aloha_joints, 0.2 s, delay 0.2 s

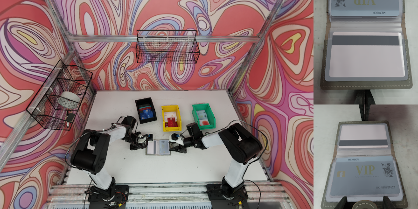R joints 28 105 36 16 -49 -44, 247 -31 16, 2 86 -51, 100 -3 -2, 43. L joints -18 96 47 -32 31 71, 250 138 16, -2 -52 -85, -100 1 1, 0. Camera -130 61 878, 64 -1 -77, -1 -100 0
[-0.312, 1.678, 0.820, -0.558, 0.538, 1.247, 0.00, 0.482, 1.841, 0.631, 0.272, -0.860, -0.763, 0.47]

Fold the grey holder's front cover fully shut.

[-0.309, 1.651, 0.823, -0.559, 0.633, 1.245, 0.00, 0.485, 1.841, 0.632, 0.248, -0.842, -0.761, 0.48]
